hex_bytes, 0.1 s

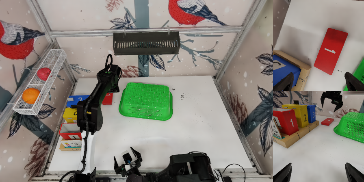R -88 806 238, -49 16 86, 87 0 50, 90. L -223 769 632, -41 84 35, 89 29 35, 88. Camera 894, -2 78 63, 100 3 0

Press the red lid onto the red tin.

8008008008008008000007DB7D08D76D77F2873056
